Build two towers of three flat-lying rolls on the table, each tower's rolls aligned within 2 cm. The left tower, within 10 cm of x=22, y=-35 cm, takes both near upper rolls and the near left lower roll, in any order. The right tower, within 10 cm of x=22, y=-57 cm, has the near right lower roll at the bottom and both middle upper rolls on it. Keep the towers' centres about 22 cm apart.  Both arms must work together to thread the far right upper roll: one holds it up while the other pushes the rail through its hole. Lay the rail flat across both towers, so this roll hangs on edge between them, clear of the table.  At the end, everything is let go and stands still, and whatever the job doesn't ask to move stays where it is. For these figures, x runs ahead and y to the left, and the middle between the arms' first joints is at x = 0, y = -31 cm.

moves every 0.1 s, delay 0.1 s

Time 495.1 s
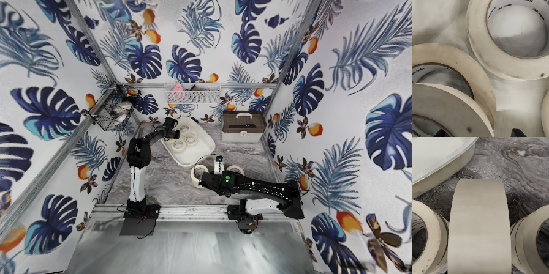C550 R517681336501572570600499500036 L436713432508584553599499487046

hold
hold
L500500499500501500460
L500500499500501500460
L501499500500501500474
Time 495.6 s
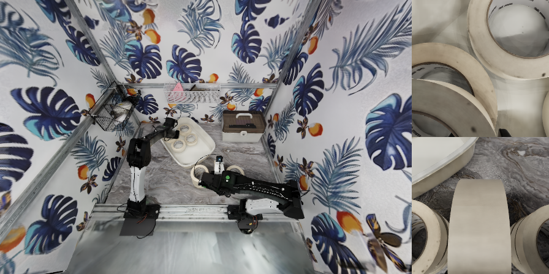C550 R517681336501572570600499500036 L436713432508584553599499487027

L501500499500500500474
L501500499500500500474
L500494499
L500489500
L502485507500496500490
L504482514500493500490
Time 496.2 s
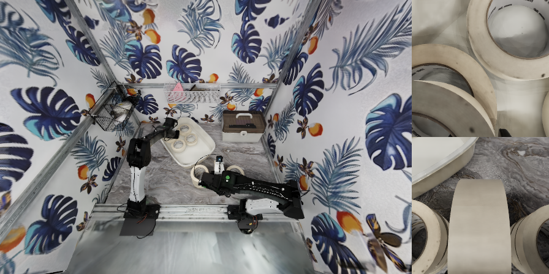C550 R517681336501572570600499500036 L436713432507584553599500487027

L507482523501489500490
L507486524501487500490
L505491519500487501490
L501494512500489501490
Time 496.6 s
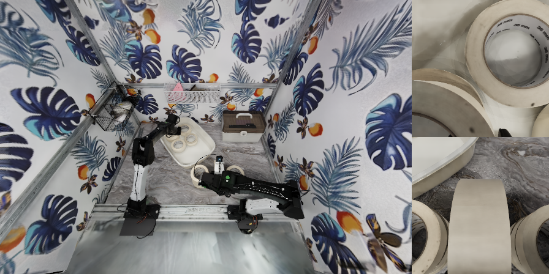C550 R517681336501572570600499500036 L439710438505584554600499493027

L498496509500490501490
L497496508501491501490
L498495510502492501490
L499494509502494501490
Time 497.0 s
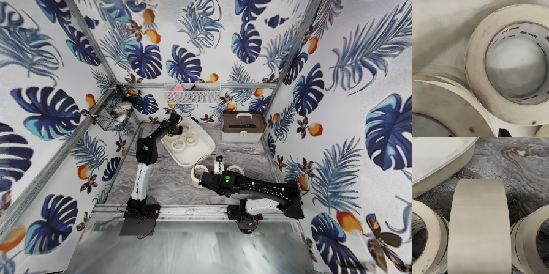C550 R517681336501572570600499500036 L440712441501586552600499501027

L499495507503495501490
L499496505503496501490
L499496505503497501490
L499496505503497501490
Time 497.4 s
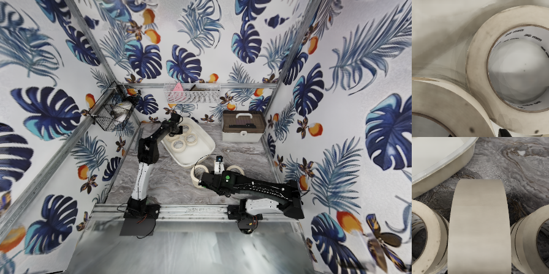C550 R517681336501572570600499500036 L440713442499586551600499503027

L499496505503497501490
L499496504503497501490
L499496504503497501490
L499496504503497501490
L499496504502498501490
L499496503
